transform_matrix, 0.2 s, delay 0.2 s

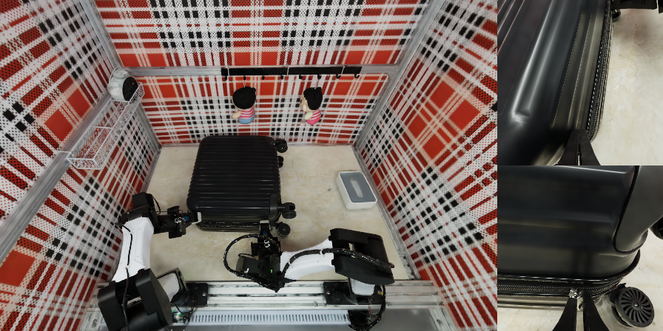R 201 -2 102, 96 -2 -28, 0 -100 7, 9. L 218 255 157, 39 -68 -62, -90 -16 -40, 0. Camera -121 55 878, 64 0 -77, -1 -100 -1
right matrix: 0.278 0.001 0.960 0.201 0.067 -0.998 -0.019 -0.002 0.958 0.069 -0.278 0.102; gripper: 0.009
left matrix: -0.169 -0.904 0.393 0.218 -0.720 -0.159 -0.675 0.255 0.673 -0.397 -0.624 0.157; gripper: 0.000

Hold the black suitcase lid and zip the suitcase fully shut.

right matrix: 0.321 0.039 0.946 0.198 0.018 -0.999 0.036 0.015 0.947 0.005 -0.322 0.103; gripper: 0.000
left matrix: -0.173 -0.903 0.393 0.218 -0.694 -0.172 -0.699 0.250 0.699 -0.394 -0.597 0.160; gripper: 0.001
